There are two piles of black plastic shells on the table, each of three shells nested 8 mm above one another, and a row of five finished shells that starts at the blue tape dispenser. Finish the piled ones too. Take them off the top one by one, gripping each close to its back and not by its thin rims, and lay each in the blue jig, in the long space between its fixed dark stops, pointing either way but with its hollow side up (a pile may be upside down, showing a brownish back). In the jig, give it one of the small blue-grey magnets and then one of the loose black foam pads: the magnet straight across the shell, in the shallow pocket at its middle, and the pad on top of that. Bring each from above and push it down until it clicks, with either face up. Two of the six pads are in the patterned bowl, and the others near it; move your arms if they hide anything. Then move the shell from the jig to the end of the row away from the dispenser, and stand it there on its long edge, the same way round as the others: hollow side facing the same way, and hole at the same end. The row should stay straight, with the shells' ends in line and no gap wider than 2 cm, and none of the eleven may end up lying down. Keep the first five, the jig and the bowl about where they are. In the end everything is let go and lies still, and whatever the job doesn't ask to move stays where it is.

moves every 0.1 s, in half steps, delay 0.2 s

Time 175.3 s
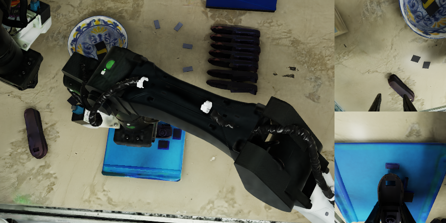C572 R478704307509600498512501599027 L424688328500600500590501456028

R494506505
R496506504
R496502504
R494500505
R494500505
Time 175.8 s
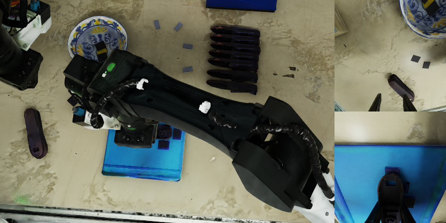C572 R478706307509600499512500599027 L424688328500600500590501456028

R494500505
R496500504
R496500504
hold
hold
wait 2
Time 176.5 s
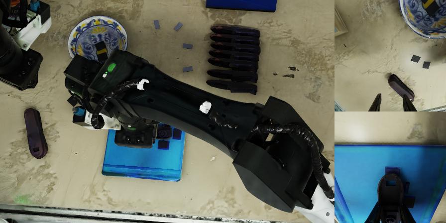C572 R478706307508600499512500599027 L424688328500600500590501456028

hold
R498500502500500500514
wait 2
R504500498498500498490
R506500495498500496490
R506500495498500496494
R506500495
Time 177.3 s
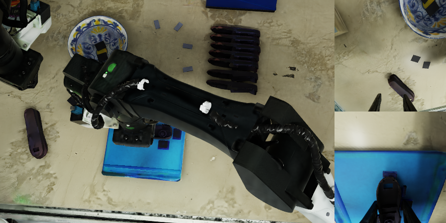C572 R477706308506600500512499599030 L424688328500600500590501456028

R506500497
hold
R505500506
R505500510
R505502510
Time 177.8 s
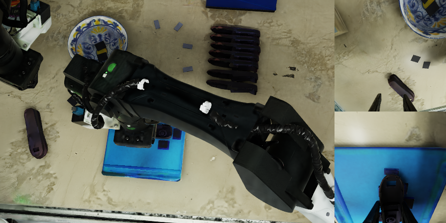C572 R477705307507600499512500599030 L424688328500600500590501456028

R505504508
R503504506
R500504504
R500504504
R500504504
